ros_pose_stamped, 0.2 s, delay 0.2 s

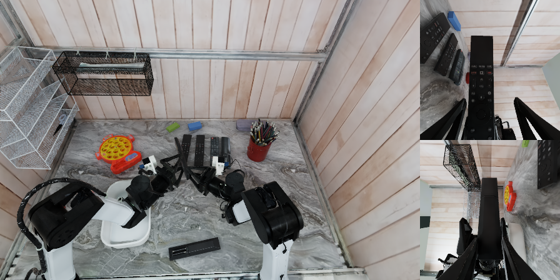R 370 -40 144, 49 87 1, 0 1 -100, 40. L 396 -2 159, 82 -58 3, -3 2 100, 81. Camera -86 -97 879, 64 -1 -77, 2 -100 3
right_pose: {position: {x: 0.3702, y: -0.0401, z: 0.1440}, orientation: {x: -0.680, y: 0.180, z: -0.180, w: 0.688}}
right_gripper: {position: 0.0399}
left_pose: {position: {x: 0.3962, y: -0.0020, z: 0.1593}, orientation: {x: 0.617, y: 0.320, z: 0.330, w: 0.639}}
left_gripper: {position: 0.0805}

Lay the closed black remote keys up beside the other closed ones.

right_pose: {position: {x: 0.3702, y: -0.0400, z: 0.1440}, orientation: {x: -0.680, y: 0.180, z: -0.180, w: 0.688}}
right_gripper: {position: 0.0282}
left_pose: {position: {x: 0.4044, y: -0.0066, z: 0.1475}, orientation: {x: 0.626, y: 0.324, z: 0.325, w: 0.631}}
left_gripper: {position: 0.0774}
